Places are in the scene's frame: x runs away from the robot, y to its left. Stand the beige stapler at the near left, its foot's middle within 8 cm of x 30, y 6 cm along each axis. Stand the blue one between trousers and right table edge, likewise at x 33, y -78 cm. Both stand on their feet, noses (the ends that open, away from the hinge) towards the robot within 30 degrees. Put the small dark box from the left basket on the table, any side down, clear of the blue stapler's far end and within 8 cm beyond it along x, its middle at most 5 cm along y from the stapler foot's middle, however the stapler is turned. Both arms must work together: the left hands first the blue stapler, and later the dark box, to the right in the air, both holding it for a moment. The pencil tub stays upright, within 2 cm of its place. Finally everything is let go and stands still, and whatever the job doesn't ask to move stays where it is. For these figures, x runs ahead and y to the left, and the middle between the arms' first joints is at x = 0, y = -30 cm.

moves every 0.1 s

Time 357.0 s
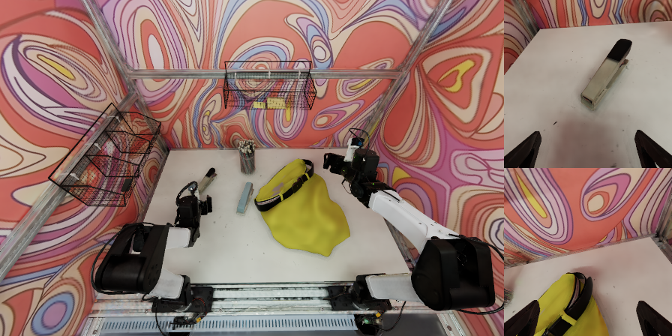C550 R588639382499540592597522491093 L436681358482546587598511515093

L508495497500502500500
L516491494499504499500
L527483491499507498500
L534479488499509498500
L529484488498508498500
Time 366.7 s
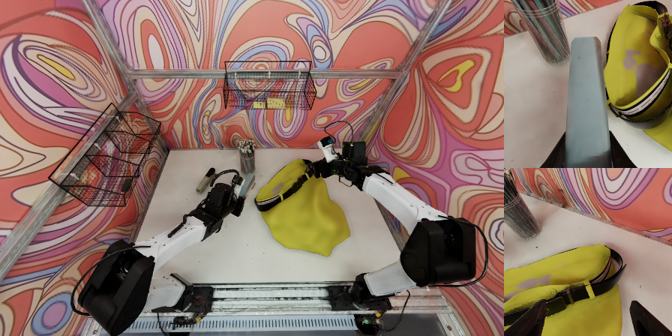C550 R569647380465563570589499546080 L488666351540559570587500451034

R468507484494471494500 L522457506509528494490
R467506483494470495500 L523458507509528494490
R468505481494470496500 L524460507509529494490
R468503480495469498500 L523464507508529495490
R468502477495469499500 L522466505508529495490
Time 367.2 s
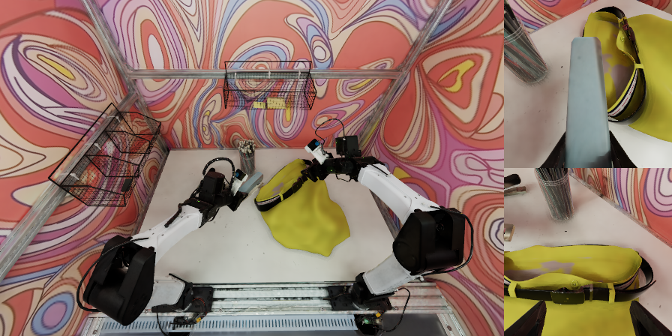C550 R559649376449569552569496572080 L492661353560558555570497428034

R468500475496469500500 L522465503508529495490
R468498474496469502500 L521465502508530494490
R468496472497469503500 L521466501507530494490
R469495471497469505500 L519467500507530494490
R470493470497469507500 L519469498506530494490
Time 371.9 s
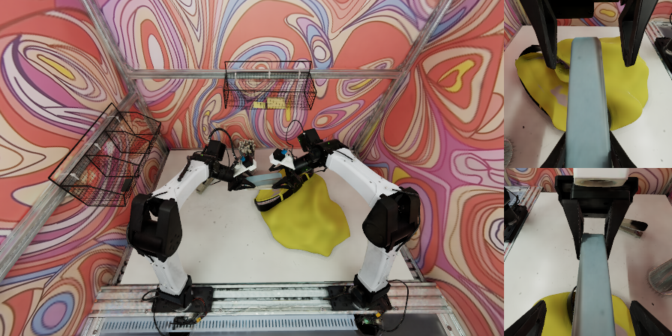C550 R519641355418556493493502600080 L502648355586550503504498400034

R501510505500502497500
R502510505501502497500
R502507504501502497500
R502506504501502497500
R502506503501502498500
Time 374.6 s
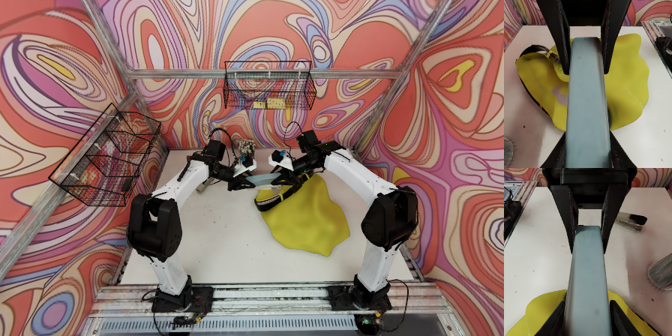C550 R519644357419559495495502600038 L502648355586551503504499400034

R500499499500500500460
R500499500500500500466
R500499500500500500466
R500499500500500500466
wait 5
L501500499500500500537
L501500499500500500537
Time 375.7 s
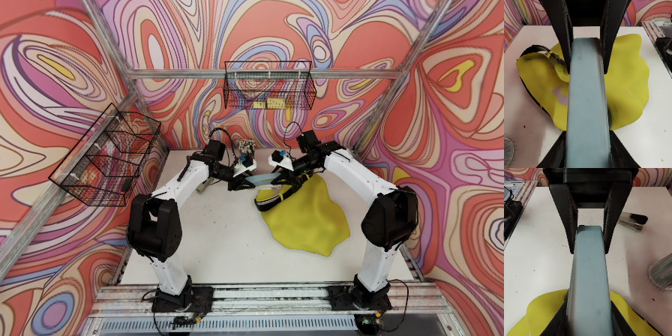C550 R520644356420559495495503600035 L502647355586550503504499400053

R514498501501501500490 L491497499499500500531
R526496504 L481499499
R538497507502506501490 L471498499497499502500
R545496510503511501490 L466494499498498502500
R544496509503512501490 L467492496498499502500
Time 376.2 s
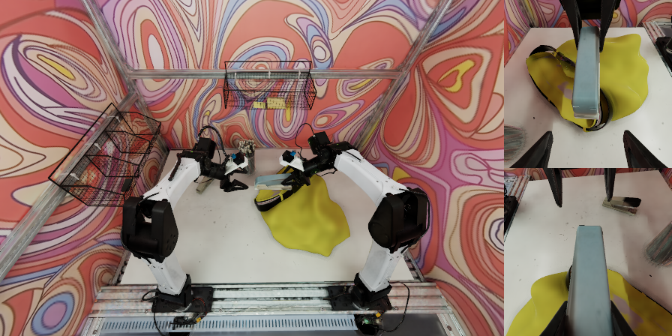C550 R532646358421562500504506600035 L494644356587549506506501400069

R540494512505514501490 L466488492497496503500
R539495517505516501490 L465483490497492504500
R535497517505515500490 L469484490496491504500
R536498518505516500490 L470484491496489505500
R538498517505517500490 L471490492495487506500
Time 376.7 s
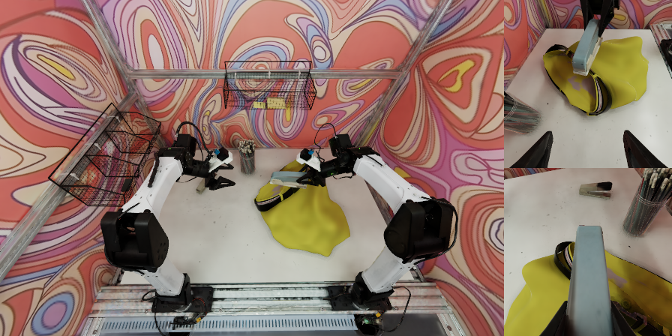C550 R548646361424564516524505597035 L482634354585550516516505401069

R535498515504516500490 L474495494494486506500
R538497515505517500490 L472496494493484507500
R539497514506518500490 L471497495492483507500
R535498512505516500490 L473501498491484506500
R538497512506517499490 L472500497490483506500
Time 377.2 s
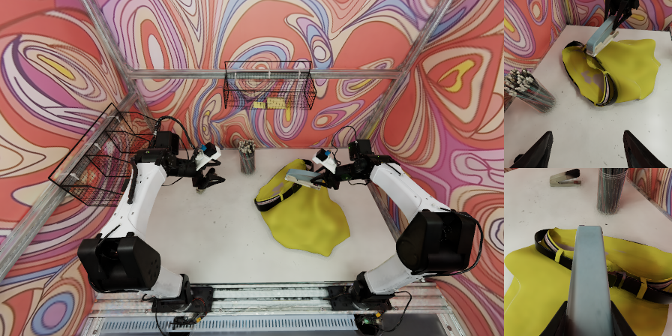C550 R563648362431566531546506589035 L472625351580552531532507406069

R540497513506518499490 L470499497490482506500
R536498511506516500490 L473500497491483506500
R539498510506518499490 L471496497492482506500
R540498509507519499490 L469493497493481507500
R535498508507516499490 L471495499493483506500
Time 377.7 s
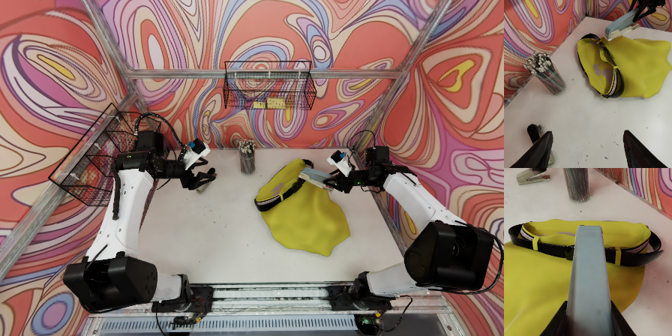C550 R578650361441567545565505576035 L463620349571556544548506413069

R539497507508518499490 L469493499494482506500
R541497507508519499490 L468492498493481506500
R536497507508516499490 L471495499493483506500
R538496506508518498490 L469493498494482506500
R540496504508519498490 L466494498493481506500
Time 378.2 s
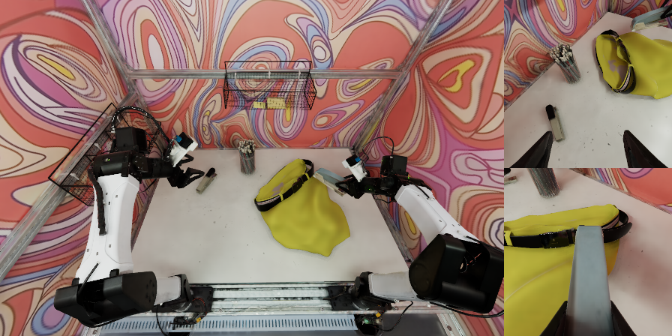C550 R591652359453567558580505560035 L454613347560558555563509423069

R536496504508516498490 L469498499493483505500
R540496502508518498490 L467496498493482506500
R541497501509519498490 L465497497492481506500
R535497502509516497490 L468498498493483506500
R538496500509518497490 L465498497493482506495
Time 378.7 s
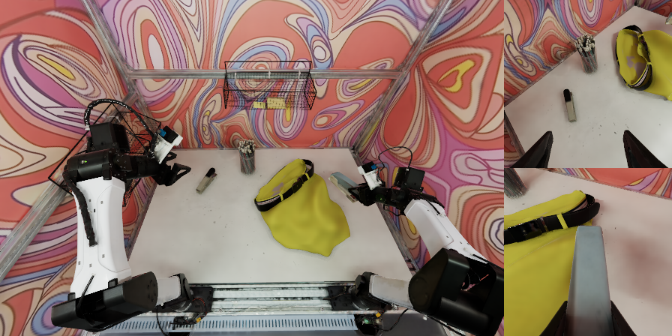C550 R604655354467567567592505540035 L444607346546561564575512435068

R541495499510519496490 L463499496492481506495
R536495500509517497490 L467501497493483505500
R538495498509519496490 L464502497492482506500
R540495496510520496490 L461504497491480506500
R535495497510517496490 L465504498492483505500
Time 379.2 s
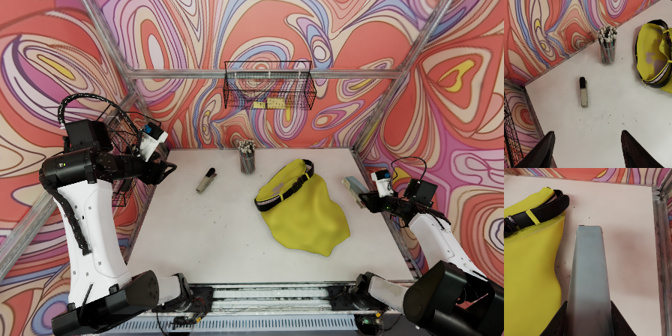C550 R615658347483566574598505518035 L434602343530564570585516449065

R538499496510517495490 L464506499492483505492
R538504497510516495490 L463510499490482505492
R538506496510516495490 L462509500490482505495
R535513498509514494490 L461509500491482505494
R530516502510510493490 L460510499491482505495
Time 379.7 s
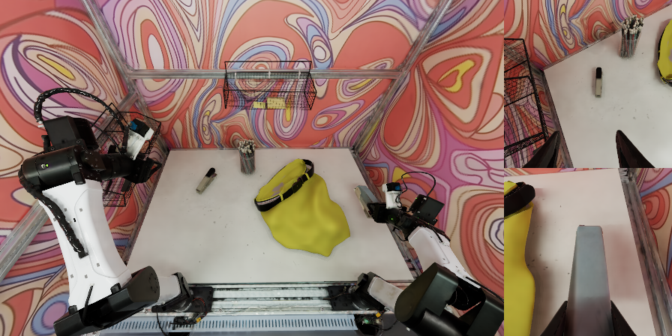C550 R624667341497565576600507499035 L424600341515568572591519463053

R528520503510508492490 L459511499490482505500
R526522505509506492490 L458510499491482505494
R523520509509504492490 L460510499491483505494
R520515511509502492490 L463511499491484504500
R519509512510501491490 L467510500492485504500
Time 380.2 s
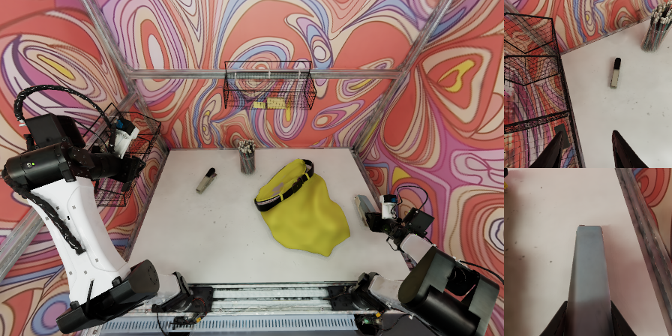C550 R627682338501566575599507492035 L414599340500570571594523477047

R518499512510500491490 L474511501492488502500
R516496512510500491490 L475511500492489502500
R514496512509499492490 L474510501493489502500
R512499510508499493490 L474511500493489502500
R510501508507499494490 L475511501493489502500
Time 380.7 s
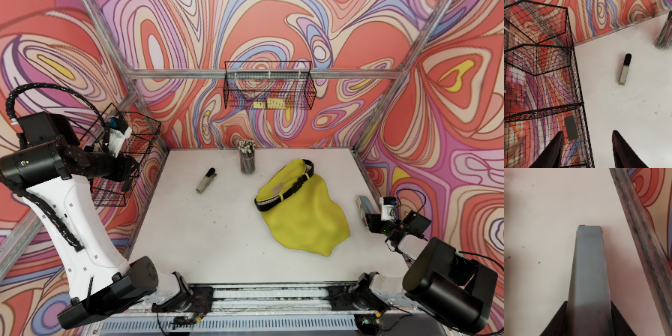C550 R630685339504563577599505491035 L409599339493572569595525483047

R509501507507499494490 L476510501493490502500
R508503506506499495490 L476510501493490502500
R508503506505499495490 L477511501494490502500
R507503504504499496490 L479511501494491502495
R506503503504500496490 L480511501494491501495
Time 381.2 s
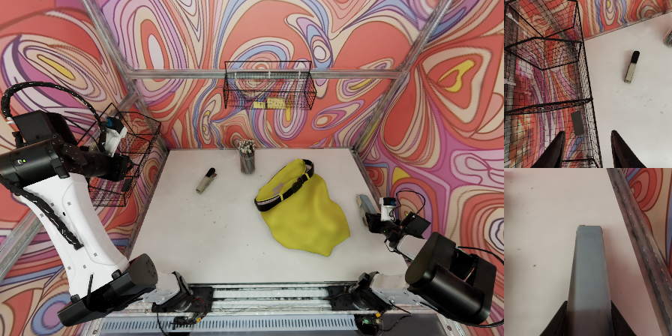C550 R631686340504560580600503492035 L406599338488573568596527487043

R506503502503500496490 L482511502494492501500
R505502502503500497490 L483510503495493501500
R505502502502500497490 L484510503495494501500
R505502502502500497490 L485510503495494500500
R505502502502500497490 L485510503495494500500
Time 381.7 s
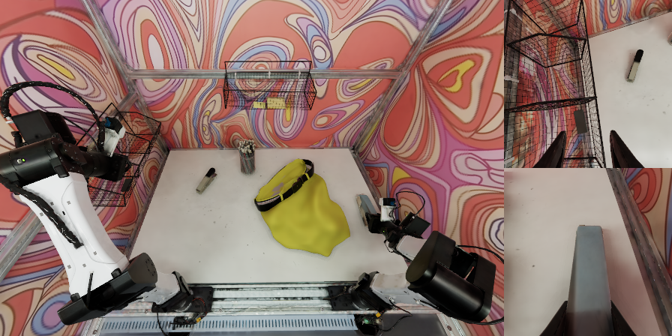C550 R631686340504559580600502493035 L404599338486574566596527490042

R505502501502500497490 L488510503495495500500
R504501500 L493507501497497500500
R503500500 L497502499
R502500500
hold
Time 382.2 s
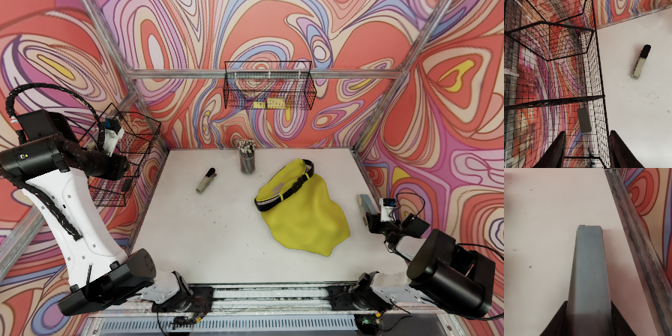C550 R632686340505558581600501493035 L401601339484576563596527492042

hold
hold
R501500500499501500524 L495503501
R501499500499501500524 L489508503
R501494499499501500522 L480515506500501499500
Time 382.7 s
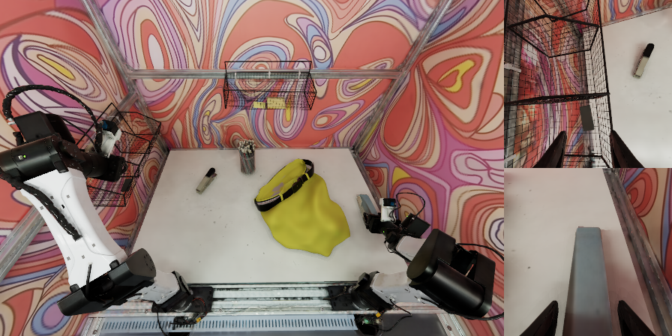C550 R632686340506558582600500493057 L399603338483577562596526495042

R500489498 L476520510500503499500
R499478498 L478523513498505499494
R499470498 L481528515495507499494
R498465499 L489529515492508499500
R496468499498500503500 L495527511491507499500
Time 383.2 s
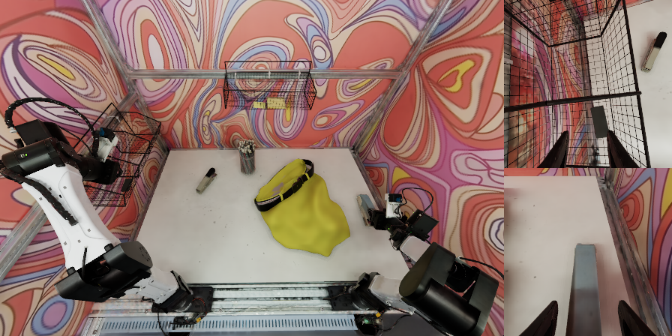C550 R633675341508555583600497492058 L391612340485581557597524492037

R493480497496500504500 L500520507492506500500
R491486498495500505500 L502519504492505500500
R490488500495500505500 L502519503492505500500
R490486502496500504500 L503520504492505499500
R491485503498500503500 L503521504492505498500
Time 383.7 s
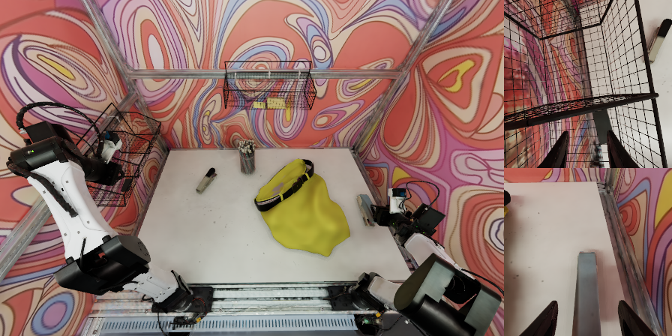C550 R632669342507557582600498493058 L389616341486585552597523488037

R493489501498500503500 L504517503494504498500
R494491500498500503500 L504516503494504498500
R494489501498500503500 L504516503495504498500
R493487503 L504518503494505498500
R494486503 L504518504494505498500
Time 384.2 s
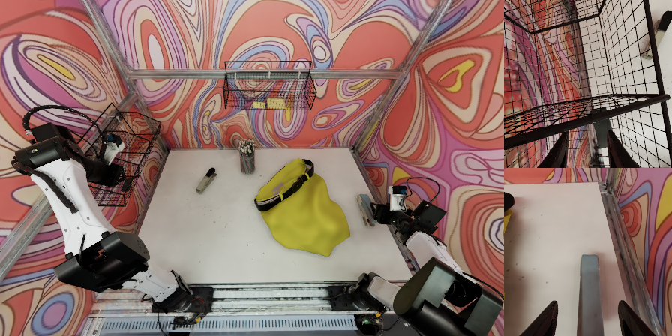C550 R631667342507558581600499493058 L389619341488587549597522486037

R494488502 L504517504495504498500
R495489502 L505516503495504498500
R494490501 L505514503496504498500
R495491501 L505511504497504499500
R496492501 L504510504497504499500
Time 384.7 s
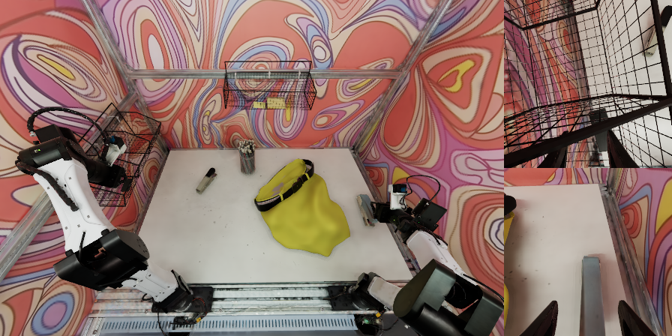C550 R631666343507558581600499493058 L389622341489588547597521485037

R496493501 L504510504497504499500
R496492501 L504509504497503499500
R496492501 L504509504497503499500
R497493501 L504508503498503499500
R498497500 L502505501
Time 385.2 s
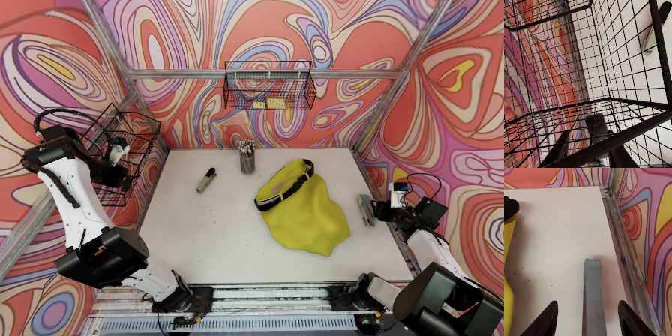C550 R630664343506558581600500493058 L390624342491589545596519482037

L501502500
hold
hold
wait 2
L501501500
L502504499499500499500
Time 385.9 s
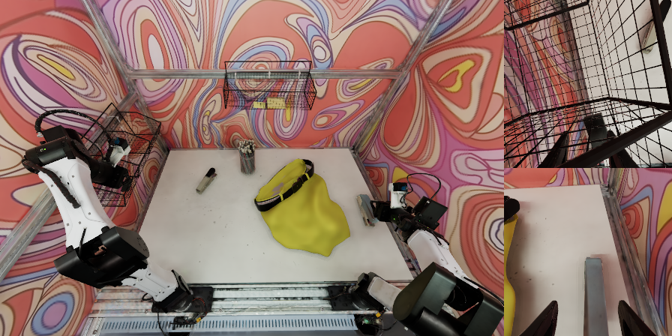C550 R630664343506559581600501492058 L390624342491589544596519481037

L504507499499501499500
L504508499499502500500
L503505500
L502501500
L501499500501501502500
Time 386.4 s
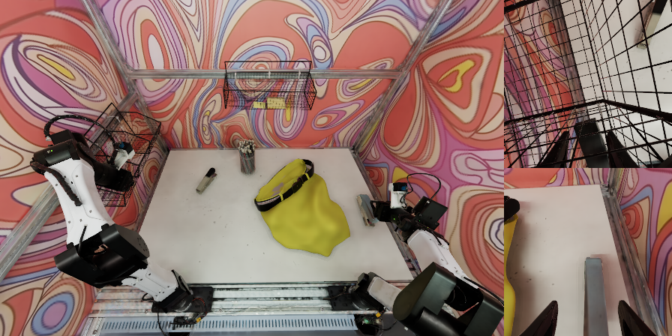C550 R630664343506559581600501492058 L391629342494591541596516479037

L501500500
L501501499
L501503498
L501505498
L501505498
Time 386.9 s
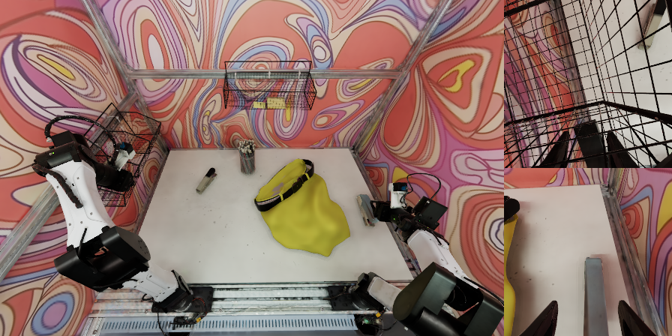C550 R630664343506559581600501492058 L391629342493590543596518478037

L501505498
L501505498
L501505498
L501505498
L501505498
L501505498
L501505498
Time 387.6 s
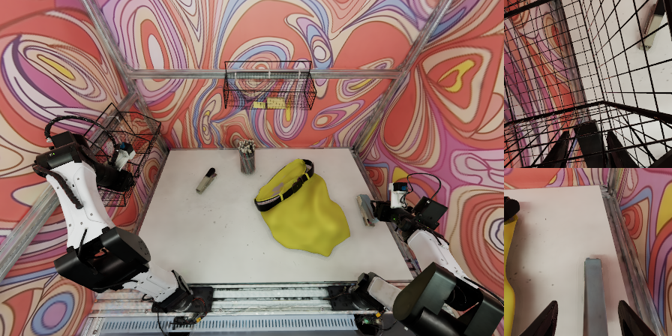C550 R630664343506559581600501492058 L391629342492590544596519479037

L501505498498500499463
L501505498498500499463
L501505497498500499479
L500504498498500499479
L500504498498500499479
L500504498
L501504498
L501504498
L500504498
L500504498
L500504498
L500504498
L500504498
R495488502503500500500 L499490498501498500490
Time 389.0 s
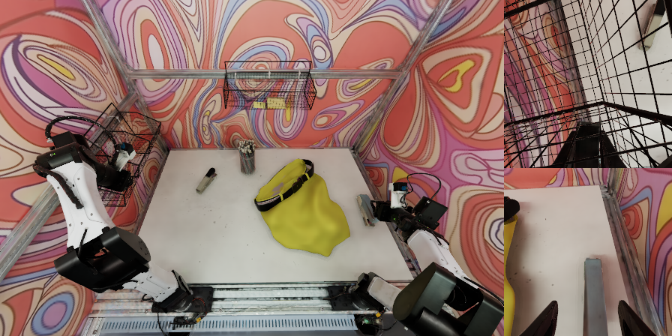C550 R630664343506558581600500493058 L391629342492590544596519478022

R491476504505500499500 L498476498503497500490
R484458508508500499500 L498455496510494502490
R481446511510500500500 L497435496518492504490
R475445518511497502500 L509434496522493500490
R469451523511495504500 L519435496526494496490
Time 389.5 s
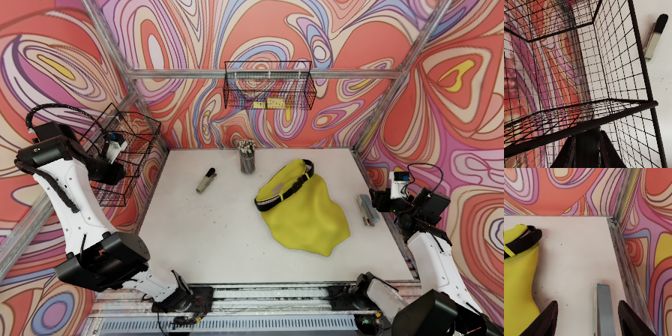C550 R621646348502546589600497499058 L391617342489584552596522485022

R468468525508493506509 L534452500522497492490
R471476525507492506509 L543467507518499489490
R476478526508492504505 L546481513514501487490
R485483520506495503500 L534486514512501490490
R481482521507493503505 L531486516512500489490
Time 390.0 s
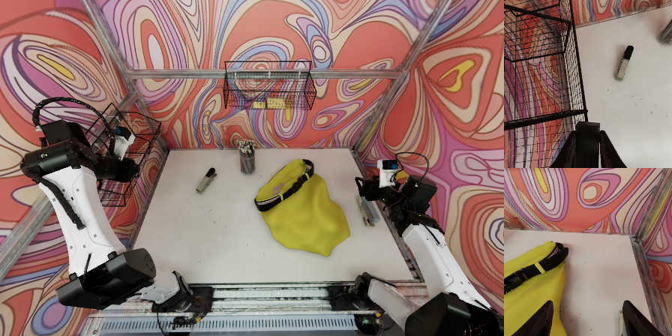C550 R609639356489540591599502511067 L405612344499579562598511487022

R477480523508490503505 L533483518513500488490
R470478527509488503500 L540483521513502486490
R466478526510486504500 L542485522511502482490
R463476525511486504500 L537485524511501481490
R465477523511486504500 L532483523512501482490
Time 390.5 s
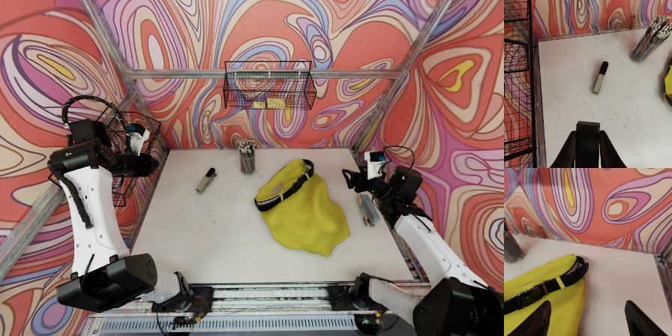C550 R596635365473532591596504527071 L419614351515574565599494484022

R463477521510486505500 L532484523511501482490
R461477520510486505500 L532483523510502482490
R461477518510486505500 L531481523510502482490
R459478516510486505500 L532483522509502481490
R459479514509486505500 L532486522507503480490
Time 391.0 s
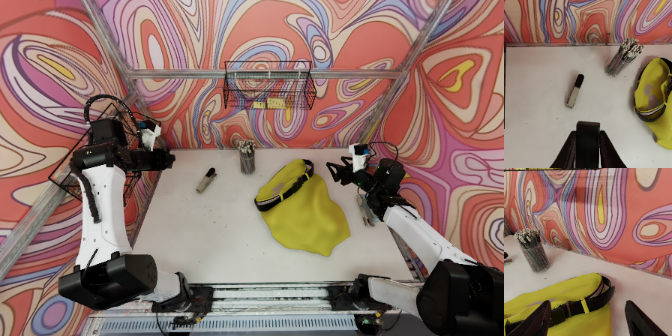C550 R580631371455522587589505545071 L431614357531567567595474482022

R460480513509486505500 L532487520506503481490
R459481511509485505500 L533486519505504481490
R458482509508485505500 L534487517504504480490
R458483507508485505500 L533486516504505481490
R456483504508485505500 L534487514503505481490
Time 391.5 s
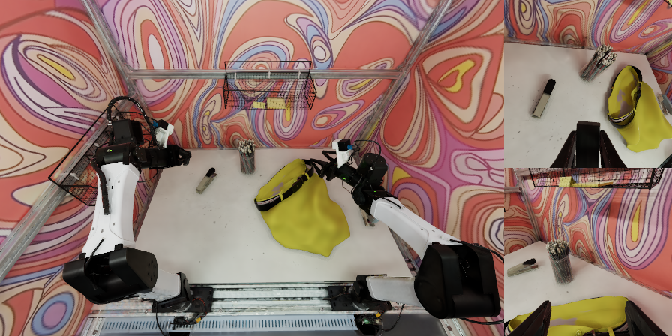C550 R562627373438513577578505562071 L444616362548560564586454479022

R456484502508486506500 L534486512502505481490
R457485501507486506500 L534486511502505481490
R457485499507486506500 L534486509501506481490
R457485498507485506500 L534487508500507481490
R458486497506485505500 L533486506500507482490
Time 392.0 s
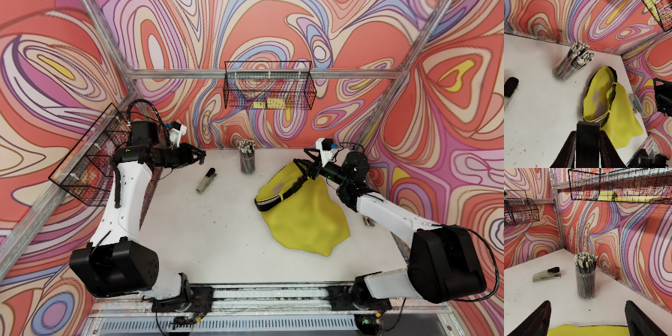C550 R544625372424504565565504576071 L457618365563552557573436477022

R457488494506485505500 L534487504499507482490
R457490492505485505500 L534486502498507482490
R458492490505486505500 L533486501498508483490
R459492488505486505500 L532486500498508483490
R459493487505485506500 L532487498497508483490
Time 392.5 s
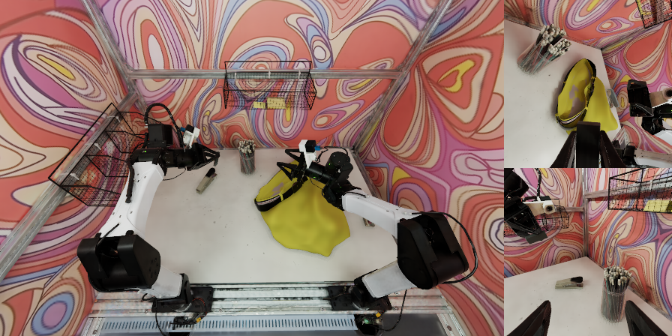C550 R527623367412497548548502588071 L469619364576544547558422479022

R460493486505486506500 L532487497496508484490
R460494485505486505500 L532487496496509484490
R463494484504486505500 L530486495496509485490
R467493486504487505500 L526487495496509486490
R475495490503490504500 L520486496498507488490
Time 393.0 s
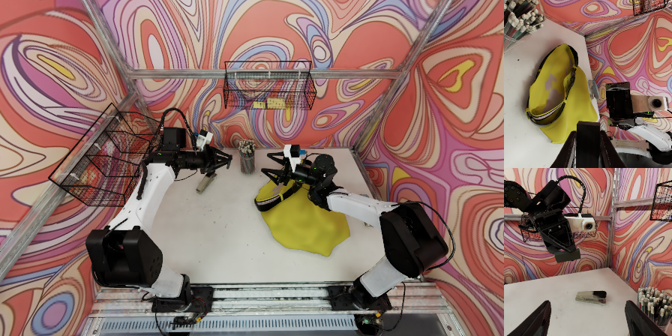C550 R511622359405490531531499595071 L481621362586536536544412484022

R479497492502492503500 L516486497499506490490
R482498494501494503500 L514486497500505491490
R484499496501494502500 L513485498501505492490
R486501497500495502500 L511486498501505493490
R491501500499497501500 L507486499502504494490
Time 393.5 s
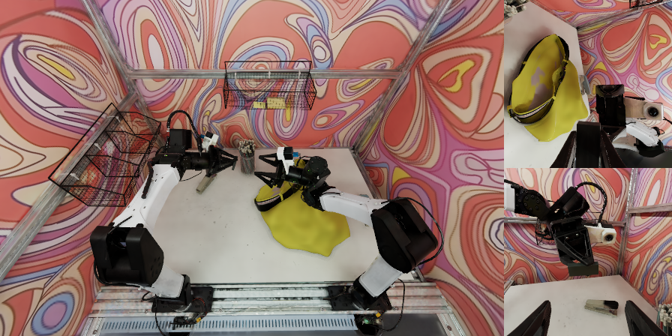C550 R505621356404486522523497597071 L485621361590532530537408487022

R492502500499497501500 L506487499503504494490
R491501501 L506487499503503495490
R490502500499497501500 L508488498502504495490
R491503501 L507486499503504495490
R492504501499498501500 L506487499503503495490
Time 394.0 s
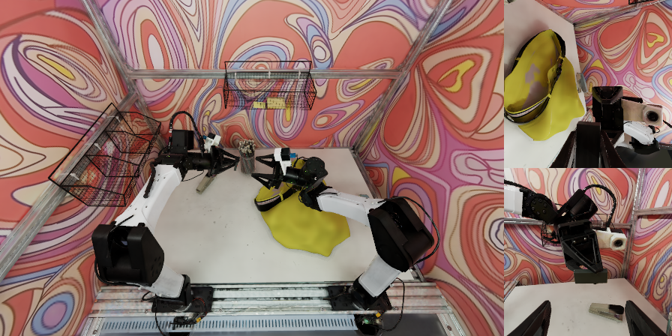C550 R503620354403485519520496598071 L487621360591530528534407488022

R492504502499498501500 L505487499503503495490
R494503503 L504487499503503496490
R495503504 L503486500504503496490
R497502504 L503486500505502497490
R497503504 L502486500505502497490
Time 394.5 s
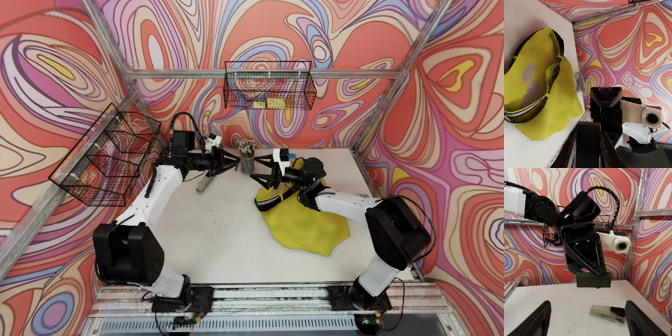C550 R501620353403484517518496598071 L488621360592529527533406489022

R497503504 L502486500504502497490
R498504504 L502488500504502497490
R498504504 L501489500503502498490
R499503502 L500491500503501499490
L500493500
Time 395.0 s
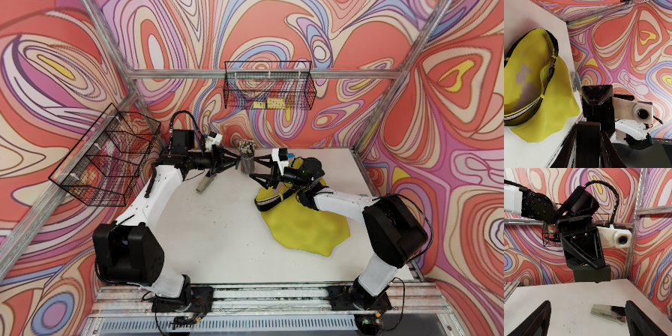C550 R501621354403485517518497598071 L488619360593526526530406486022

L500496501
L499497501
L499498501
hold
hold
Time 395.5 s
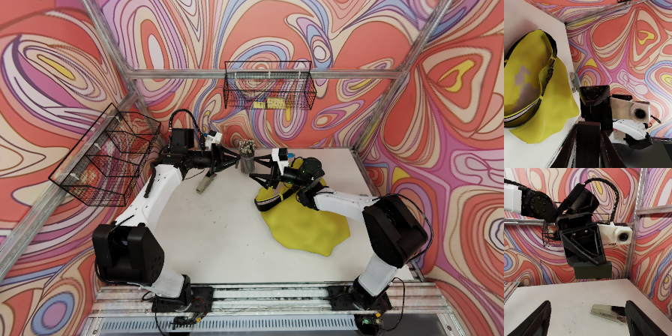C550 R501621354403485517518498598071 L488618360593525526530406485022

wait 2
R490497504502501501500
R481495508504501501500
R481496508504502501500
R482498508503503501500
R486500509502504500500
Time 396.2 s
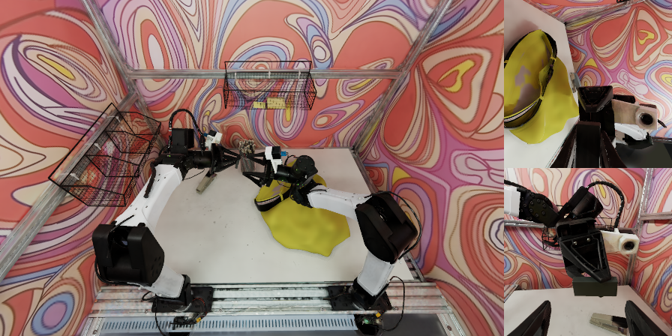C550 R494619355403482515516494598071 L488618360593525526530406484022

R486499510502504500500
R488500509501504500500
R492503508499503499500
R493505508499503499500
R493506507498503498500
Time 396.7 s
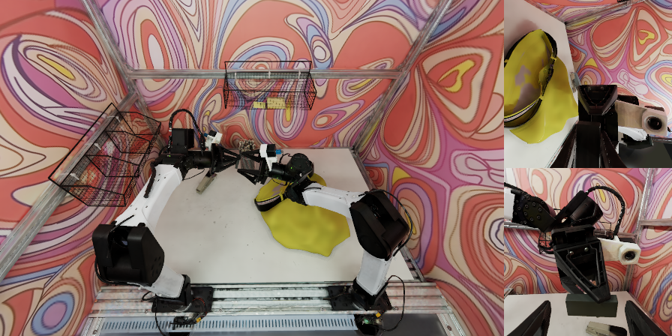C550 R490617357403480515517492598071 L488618360593526526530406484022

R491506507498503498500
R492506506498503498500
R493505507498503498500
R494507507498503498500
R495507506498503498500
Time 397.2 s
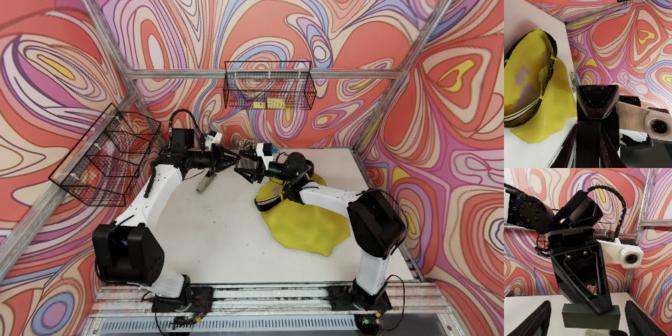C550 R488616357403480515517492598071 L488618360593526526530406484022

R497507505498503498500
R498507505498503498500
R499507505498503498500
R499507505498503498500
R499506505499502498500
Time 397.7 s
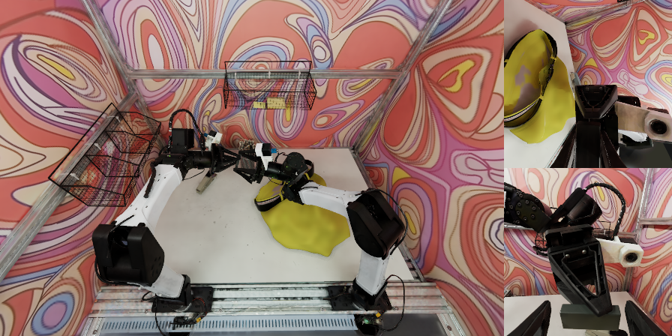C550 R487617358403481517518492598071 L488618360593526526530406484022

R499505504
R499504503
R500503502
hold
hold
